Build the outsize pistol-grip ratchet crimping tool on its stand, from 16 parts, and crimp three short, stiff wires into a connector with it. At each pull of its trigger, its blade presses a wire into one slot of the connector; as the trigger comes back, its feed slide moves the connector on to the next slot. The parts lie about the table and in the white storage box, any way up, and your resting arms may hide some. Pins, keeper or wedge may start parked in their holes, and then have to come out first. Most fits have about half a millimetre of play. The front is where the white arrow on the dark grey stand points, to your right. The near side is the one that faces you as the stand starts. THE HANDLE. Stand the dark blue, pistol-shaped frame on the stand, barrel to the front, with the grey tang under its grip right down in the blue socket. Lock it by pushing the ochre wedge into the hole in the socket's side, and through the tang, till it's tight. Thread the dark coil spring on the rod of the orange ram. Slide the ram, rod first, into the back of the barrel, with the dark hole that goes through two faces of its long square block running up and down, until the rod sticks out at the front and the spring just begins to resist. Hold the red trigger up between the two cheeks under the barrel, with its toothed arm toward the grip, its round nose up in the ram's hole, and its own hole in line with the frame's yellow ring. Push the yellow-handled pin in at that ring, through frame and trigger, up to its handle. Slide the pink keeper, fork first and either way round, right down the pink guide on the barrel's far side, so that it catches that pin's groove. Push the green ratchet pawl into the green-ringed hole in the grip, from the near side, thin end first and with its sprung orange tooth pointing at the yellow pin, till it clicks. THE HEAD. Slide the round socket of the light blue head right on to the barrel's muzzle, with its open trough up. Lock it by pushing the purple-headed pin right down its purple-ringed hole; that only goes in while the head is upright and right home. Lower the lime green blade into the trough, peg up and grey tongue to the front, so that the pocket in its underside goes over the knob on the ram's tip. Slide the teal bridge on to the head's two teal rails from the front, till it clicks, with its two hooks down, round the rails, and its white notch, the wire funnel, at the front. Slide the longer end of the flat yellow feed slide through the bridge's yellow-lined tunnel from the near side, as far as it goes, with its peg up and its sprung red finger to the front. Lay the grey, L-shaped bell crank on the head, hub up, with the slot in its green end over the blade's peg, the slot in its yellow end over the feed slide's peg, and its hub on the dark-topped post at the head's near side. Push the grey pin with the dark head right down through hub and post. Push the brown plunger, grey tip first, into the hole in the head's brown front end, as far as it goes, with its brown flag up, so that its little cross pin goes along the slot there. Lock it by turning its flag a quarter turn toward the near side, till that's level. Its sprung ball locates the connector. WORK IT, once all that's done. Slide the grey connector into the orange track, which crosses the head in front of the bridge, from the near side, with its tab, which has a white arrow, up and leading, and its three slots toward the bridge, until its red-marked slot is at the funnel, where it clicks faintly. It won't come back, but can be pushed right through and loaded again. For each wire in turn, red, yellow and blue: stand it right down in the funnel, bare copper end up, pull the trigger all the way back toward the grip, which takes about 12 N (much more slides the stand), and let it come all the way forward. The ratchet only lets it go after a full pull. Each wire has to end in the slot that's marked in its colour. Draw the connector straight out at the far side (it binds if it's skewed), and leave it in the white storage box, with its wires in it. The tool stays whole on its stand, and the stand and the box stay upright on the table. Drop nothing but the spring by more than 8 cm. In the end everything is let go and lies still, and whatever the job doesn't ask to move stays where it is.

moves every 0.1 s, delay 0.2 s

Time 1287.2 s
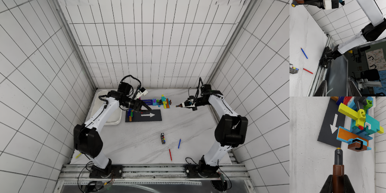C549 R568676381426564519483455588014 L509644348594525477512412453026

R506507517479511496490
R502505513482509497490
R499500505487506499490
R491497500491503501490
R486496496493502502490
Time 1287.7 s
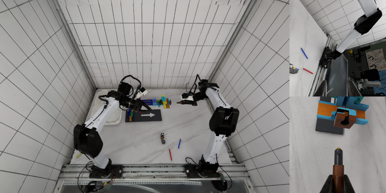C549 R572681391434574514493475597014 L509644348594525477512412453026

R483495498495501502490
R483495500496500502490
R485495502497500502490
R487495502497500502490
R487496501497501502490
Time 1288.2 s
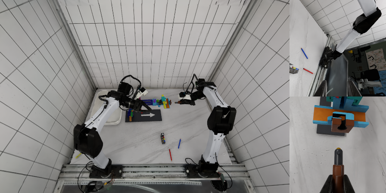C549 R568681391435575511494480598014 L509644348594525477512412453026

R488495501497500502490
R490495500498500502490
R492495500
R494495499498500502490
R495495499
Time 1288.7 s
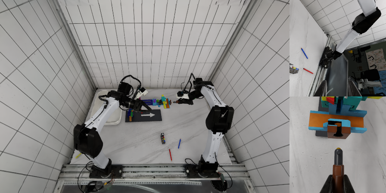C549 R566681392435575510494482598014 L509644348594525477512412453026

R494495499499500503490
R494495498499500503490
R494495498499500503490
R495495498
R496495499
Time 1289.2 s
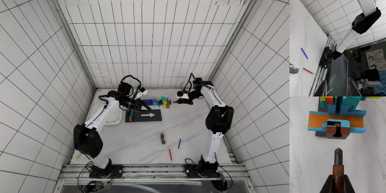C549 R565681392435575509494483598014 L509644348594525477512412453026

R497496500
R498497500
R499498500
hold
hold
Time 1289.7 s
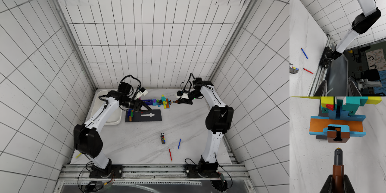C549 R564680391433574509495483598014 L509644348594525477512412453026

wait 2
R498499499495499500490
R495499498491499500490
R494501498490499500490
R496506493490499500490
R498506492492500500490
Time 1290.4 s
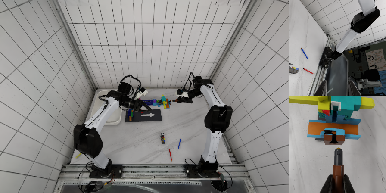C549 R563678393433574507494486599014 L509644348594525477512412453026

R500504494495500500490
R500503497497500500490
R500503498
R500503499
R500503500
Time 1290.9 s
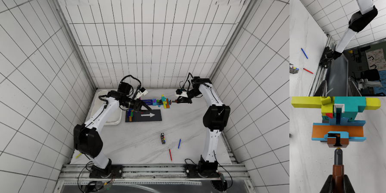C549 R563679391433574502494492599014 L509644348594525477512412453026

R500502500
hold
hold
hold
hold
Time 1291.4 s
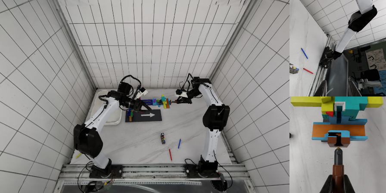C549 R562680391433574501493493600014 L509644348594525477512412453026

R499500500
R498499500
R497500500
R496500500
R497500500
R498500500
R499499501
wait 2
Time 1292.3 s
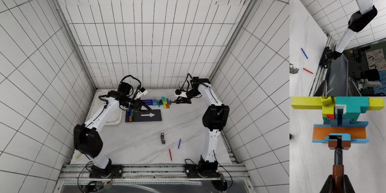C549 R561680391433574500493493600014 L509644348594525477512412453026

hold
R499499500
R499500500
R497500499
R496499499
R497497499
R497497499
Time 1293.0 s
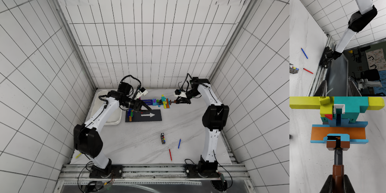C549 R561680391433574501494494600014 L509644348594525477512412453026

R497497499
R497497499
R497497499
R497497499
R498497499
R498497499
R498497498
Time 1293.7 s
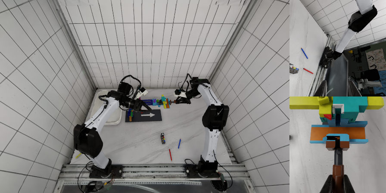C549 R561680391433574501494493600014 L509644348594525477512413453026

R498497498
R498497498
R498498498
R498498498
R498498499
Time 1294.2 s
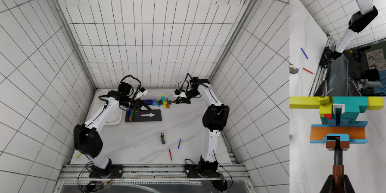C549 R561680391433575502494492600014 L509644348594525477512413453026

R498498499
R498498499
R499498499
R499498499
R499498499
R499498499
R499498500
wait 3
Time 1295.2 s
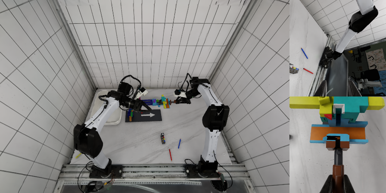C549 R561680391434575501494493600014 L509644348594525477512413453026

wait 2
R504500500
R507499500
R508499499
R511498500500501500490
R513498500
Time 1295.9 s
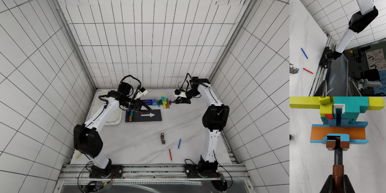C549 R561679390434575501493493600014 L509644348594525477512413453026

R515499501
R513501502
R509502502
R508502502
R511502503500503499490
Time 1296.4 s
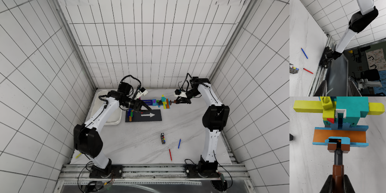C549 R560678389433574500492493599014 L509644348594525477512413453026

R511502503
R510502503
R511502503
R511502503
R509502502
R508502502
R507502501
R505502501
R503502500
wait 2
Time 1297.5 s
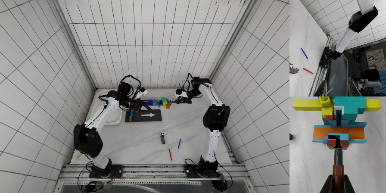C549 R562679390432574501494493600014 L509644348594525477512413453026

hold
hold
R501502500
R501502500
hold
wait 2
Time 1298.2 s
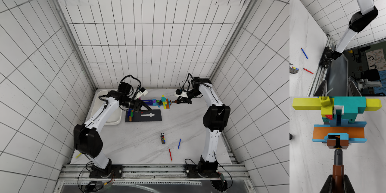C549 R562679390433574501494493600014 L509644348594525477512413453026

hold
hold
R500501499501501501490
R500502499502501501490
hold
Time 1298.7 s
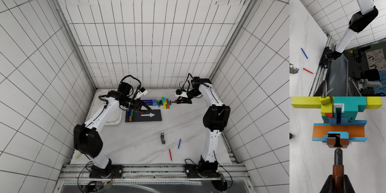C549 R562679389433575501494493600014 L509644348594525477512413453026

R500499503503501501490
R500499503
R500500502
hold
hold
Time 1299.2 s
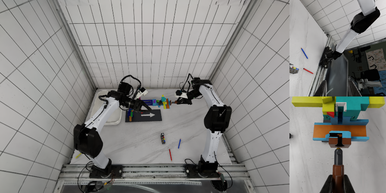C549 R562680390433574503495491599014 L509644348594525477512413453026

hold
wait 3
R498500499
R497499499
R496499499
R496498499
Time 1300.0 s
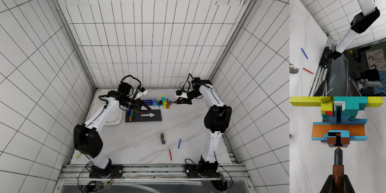C549 R562680390433574504495491599014 L509644348594525477512413453026

R496498500
R496498501
R497497500
R497497500
R497498500
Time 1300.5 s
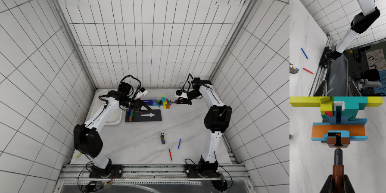C549 R562680390433574504496491600014 L509644348594525477512413453026

R497498499
R497499499
R497499499
R497499500
R497499501
R496499501
R496498502
R496498501
R496497501
R495498501
R494498500
R494498501
R495498501
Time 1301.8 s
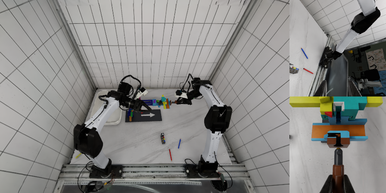C549 R562680390433574504497491600014 L509644348594525477512413453026

R496498501
R497499501
R497499501
R497498500
R498499500
hold
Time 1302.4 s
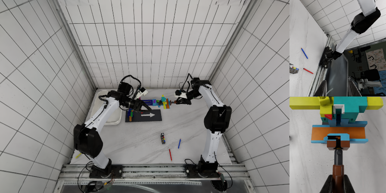C549 R561680390433574504496491600014 L509644348594525477512413453026

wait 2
R496498500
R492498500
R490498500
R492499500
R494500501
R495500501
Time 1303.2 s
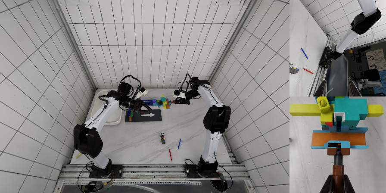C549 R558679389433574504495491599014 L509644348594525477512413453026

R494500500
R493500499501499500490
R496501499
R498502499
R498502499
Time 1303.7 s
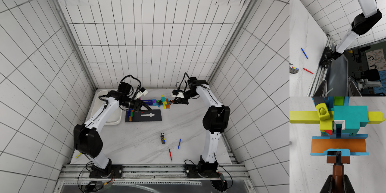C549 R556679390433574504495490599014 L509644348594525477512413453026

R498502499
R498502499
R498502499
R498502499
R498502499
R498501499
R498501499
R498501499
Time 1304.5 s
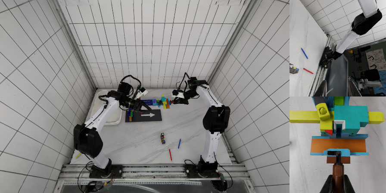C549 R556679390433574504495490599014 L509644348594525477512413453026

R498501499
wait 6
R500499505508500501490
R501498511516500501490
R501496512522500502490
R501495515525501502490
R501494514526501502490
R500494514525501502490
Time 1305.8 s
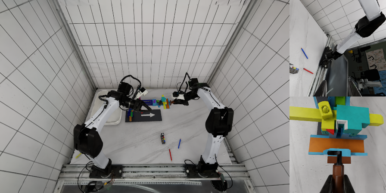C549 R556679389432572516496475597014 L509644348594525477512413453026

R500493514525501501490
R500493514524501501490
R500492513524501501490
R500492513524500501490
R500491512524500501490
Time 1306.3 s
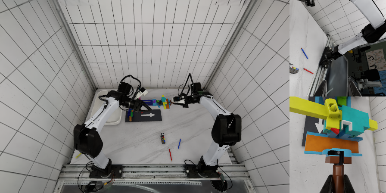C549 R556679390431564534497450587014 L509644348594525477512413453026

R500490512524500502490
R500490512525501502490
R501489511525501502490
R500488511525501501490
R500488511525501501490
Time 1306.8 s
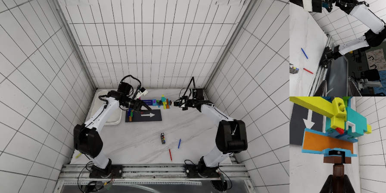C549 R556679390431552550498430571014 L509644348594525477512413453026

R501487510525501501490
R501487510526501502490
R501486509526501502490
R501485508526501502490
R501485508526501501490
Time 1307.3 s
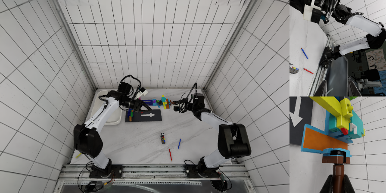C549 R556679390430537562500414551014 L509644348594525477512413453026

R501484507526501501490
R501484507527501501490
R502484508527501501490
R502485508528502502490
R502484507528502502490
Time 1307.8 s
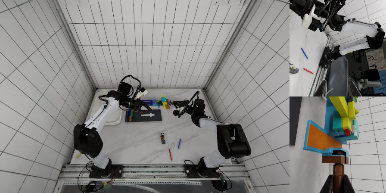C549 R556678389430520569501404529014 L509644348594525477512413453026

R503484506528502502490
R503484505528502502490
R503487504523502501490
R503490504518502501490
R503493504513502501490
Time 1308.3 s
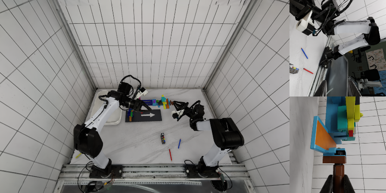C549 R556677390431501572503400504014 L509644348594525477512413453026

R503497504511502500490
R503501504509502500490
R503501504507502500490
R503500503506502500490
R503500503504502500490
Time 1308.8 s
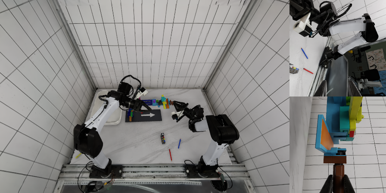C549 R556677390431494572504400495014 L509644348594525477512413453026

R503500503504502500490
R503501504503502500490
R503501504503502500490
R503500503503502500490
R503500503
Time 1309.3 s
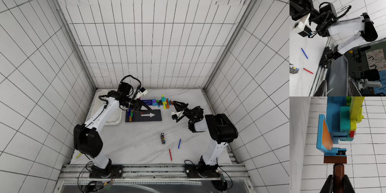C549 R556677390431492572504400493014 L509644348594525477512413453026

R502500502
R502499502
R502499502
R502499502
R502499502
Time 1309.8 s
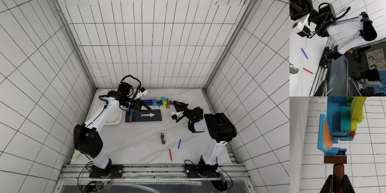C549 R556677391432491572504400491014 L509644348594525477512413453026

R502499502
R502499502
R502499502
R502499502
R501500502
R501500501
hold
hold
hold
hold
hold
R500500500500500500522
R500500500500500500522
R500500500500500500517
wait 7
R508500492500499500500 L495509504504493504500
R514500484501499500500 L491517509508487508500
R520503478500500500500 L485524509511481512500
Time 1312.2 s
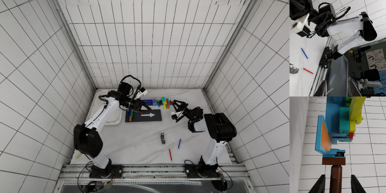C549 R555677391431491572504401491035 L509645348594526478513413453026

R524501477 L482522511514478513500
R516494483 L480523513516477514500
R508489489 L480527515516476515500
R501488493 L479529518515475515500
R501490495 L478530519515475515500
